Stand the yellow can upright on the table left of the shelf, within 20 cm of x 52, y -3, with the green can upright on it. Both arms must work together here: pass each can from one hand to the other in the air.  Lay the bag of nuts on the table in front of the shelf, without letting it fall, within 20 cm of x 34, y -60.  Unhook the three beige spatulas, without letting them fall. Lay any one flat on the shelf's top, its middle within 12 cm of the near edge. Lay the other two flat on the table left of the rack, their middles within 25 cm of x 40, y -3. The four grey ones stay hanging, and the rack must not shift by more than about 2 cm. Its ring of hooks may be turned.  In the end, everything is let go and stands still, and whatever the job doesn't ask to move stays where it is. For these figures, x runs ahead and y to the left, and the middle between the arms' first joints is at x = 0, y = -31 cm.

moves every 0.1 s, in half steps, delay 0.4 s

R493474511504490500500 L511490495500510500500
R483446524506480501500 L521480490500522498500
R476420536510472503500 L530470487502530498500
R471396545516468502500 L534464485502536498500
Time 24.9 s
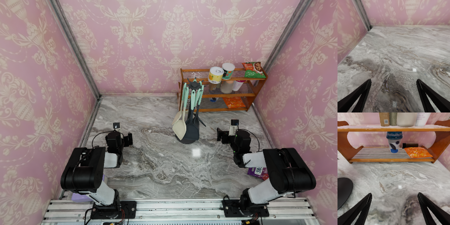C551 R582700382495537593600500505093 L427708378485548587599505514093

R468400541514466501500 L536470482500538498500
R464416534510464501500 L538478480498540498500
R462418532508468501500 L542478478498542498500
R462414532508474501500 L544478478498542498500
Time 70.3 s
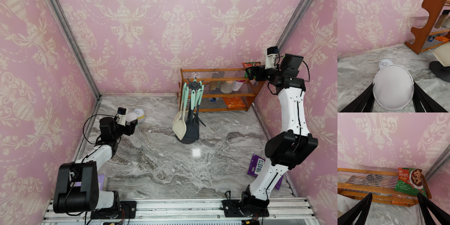C551 R608625424485535592599501516092 L447680385536533588593499463065

R526506523498518502500
R522504520498516502500
R520504518498514502500
R518506518498514502500
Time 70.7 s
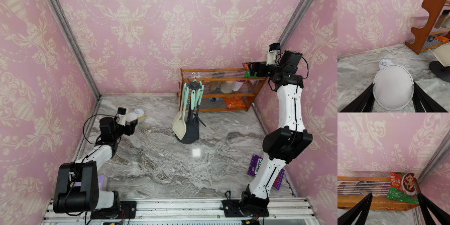C551 R613624430494533594600499507092 L447680385536533588593499463065

R518506518498514502500
R515506514498512502500
R511506509498510502500
R508508505498508502500
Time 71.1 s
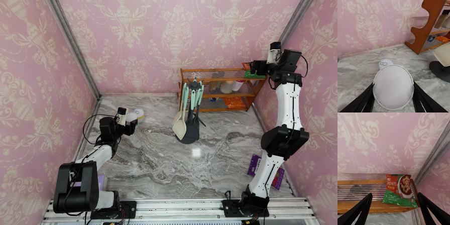C551 R616624433498533594600499502092 L447680385536533588593499463065

R506504505500508502500
R506502505500508502500
R506504505500508502500
R504502504
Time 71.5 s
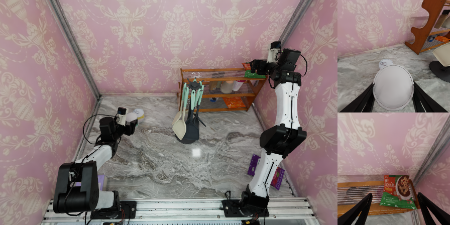C551 R617624434500534594600500500092 L447680385536533588593499463065

R504502504
R504502504
R504502504
hold
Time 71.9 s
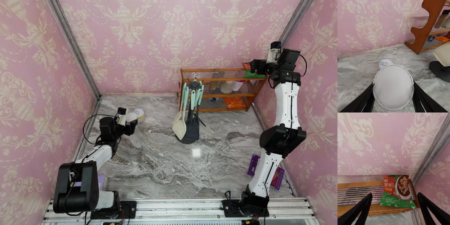C551 R618624434502534594600500498092 L447680385536533588593499463065

R500494500
R498492500
R498490500
R502498518508500501500 L503502530
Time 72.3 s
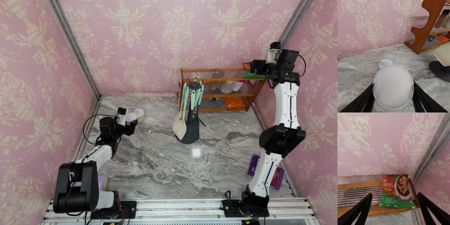C551 R618625435504535594600501496092 L447681385536533587593499463065

R504504537514500505500 L504506561
R509518553515500510500 L505502587
R507524549513500509500 L506476579510500501490
R505522551513500509500 L507460583516500502490
R503510551519500510500 L511460590516500502490
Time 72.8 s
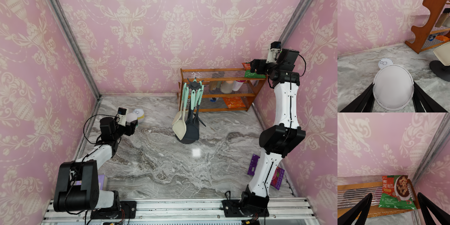C551 R618624435504532594600501496092 L447683386536535587593498463065

R502508557523500510500 L514468602514500501490
R501504546519498510500 L512474582512500501490
R499512528507498507500 L512486576510498499490
R497514512498498504500 L512496578510498499490
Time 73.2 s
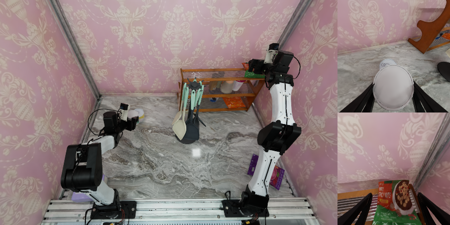C551 R620629443504528596600505494092 L446687397536538585593497463065

R496504502 L514492564512500499490
R494522497490498501500 L510492541512500501490
R494548497482498502500 L510488521512500501490
R496568500482498502500 L510490519512498501490
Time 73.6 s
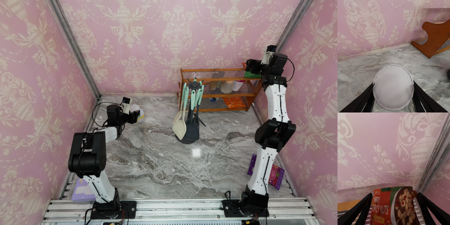C551 R621633450504523597599510493092 L447689409536538585593497463065

R496576500486498501500 L508494517510498501490
R477564490486492501500 L509500513508500501490
R457546471484488502500 L509506509
R435544463479482504500 L509504507
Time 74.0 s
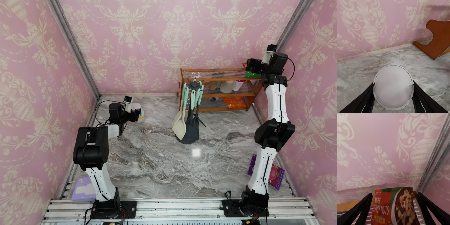C551 R621633450504523597599510493092 L447692414536537586593497463065

R420538460479478504500 L510504505
R414532457479476504500 L510504503502500500524
R416530457480474502500 L510504503502500500524
R420530454480476500500 L510506503500500500516
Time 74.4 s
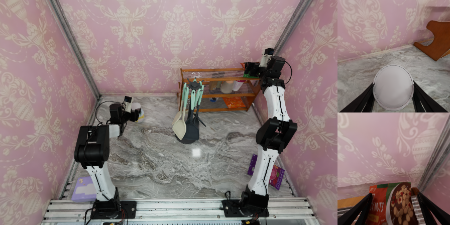C551 R620637449504524597599508494092 L447692415535534587593499463065

R423526450480476500500 L510510501
R425524448480476498500 L498496476
R427522450482476498500 L487478452
R442522456484480498500 L481470448
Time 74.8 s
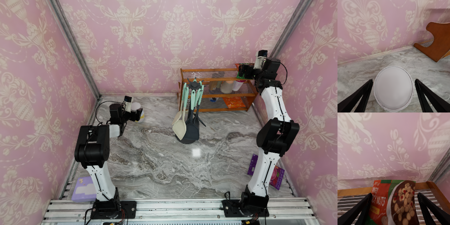C551 R609639445495528596599510502092 L447692416536532588593500463087

R462522464486486499500 L481436446506506497493
R477522471486490497500 L478420443511512493493
R484520476488492497500 L483442450507512495500
R486496476488492499500 L500450464509524491486
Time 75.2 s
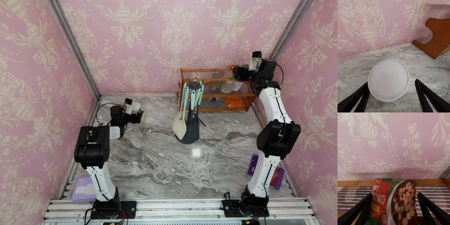C551 R600639441487531594599510511093 L448694412536535586593498462087

R486472476488492499500 L519454476513536487493
R487448470488492497500 L535452477516546484486
R489438471492492495500 L546442479518552484486
R497468447491490489500 L560442480518552486486
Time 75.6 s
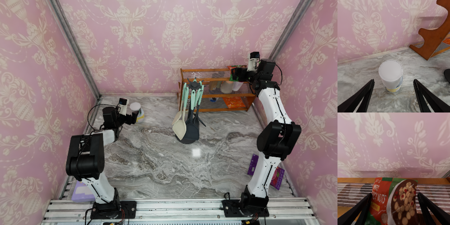C551 R598639440485532593599510513093 L445684405539530587591498459078

R503498428488488485500 L564440481516548486488
R509512416486488482500 L558442482513542489492
R507488430493490485500 L567444479511544489490
R505466448503494488500 L579442476509548491493
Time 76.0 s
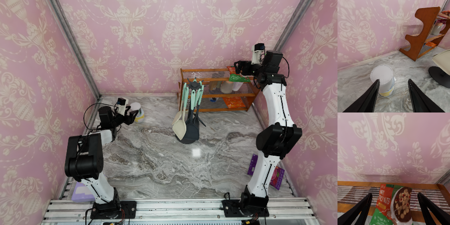C551 R597626437484530594599508514093 L449679402557521579581494442058

R498470466503494492500 L569452477507542493500
R497488476500494496500 L571454475505540492495
R496494479 L573456473503540492495
R498492480 L569462475503538494500
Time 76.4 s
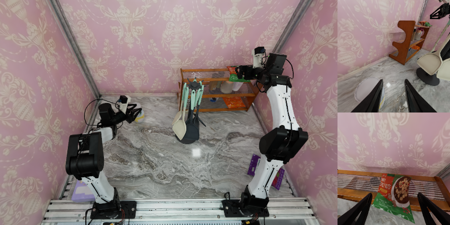C551 R598629430483537591598503518093 L458672400573513567568494427043

R498490480 L571458473503540494495
R500486484 L571456473503540494495
R501490490 L567460475500538496500
R500498496 L571460473500538496495
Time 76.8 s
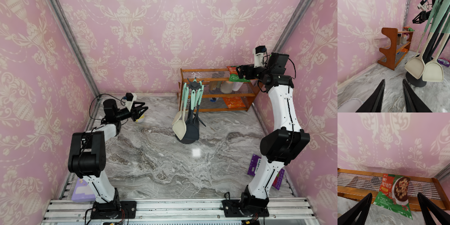C551 R597627428482537591598501519093 L469666397585508552552495415037

R502508502 L567462473498538496495
R502508502 L565466475496536498500
R502506502 L544476480494526497500
R502504502 L534480483494522497495
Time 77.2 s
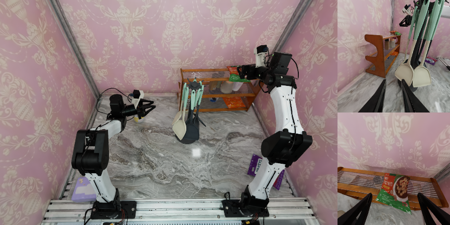C551 R597625426481536591598500521093 L481660393594504535535498406031

R502504502 L528484485494520499495
R500504502 L529480489496518500500
R500504502 L529478489498518500500
L525482489496514500500
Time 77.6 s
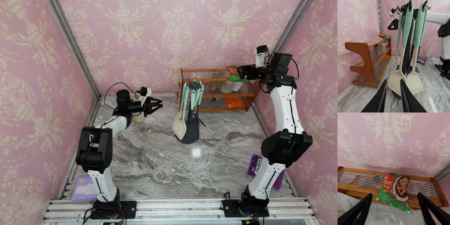C551 R597625426481537591598500521093 L490655390598502519519499402027

L521488492494512499500
L517490494494512499500
L517486494496512500500
L517484494498510500500
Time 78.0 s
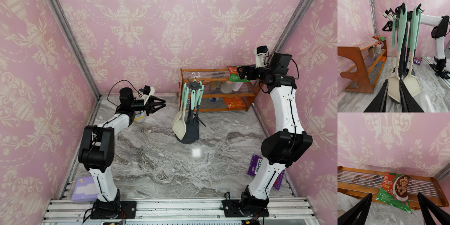C551 R597626426481537591598501521093 L495653389599501511511500401023

L515484493498508500500
L508486497498506500500
L504490498
L502492500
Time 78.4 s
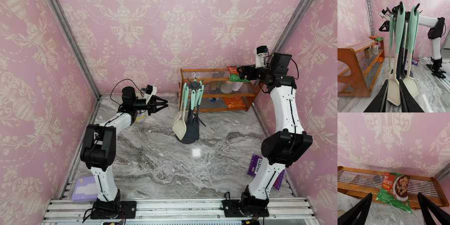C551 R597626426481537591598501521093 L497653388600501506506498400023

L502492500
L502492502
L502494500
hold
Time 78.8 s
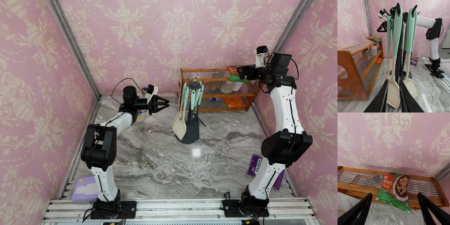C551 R597626426481537591598501521093 L499652387600501504504498400023

hold
hold
hold
hold
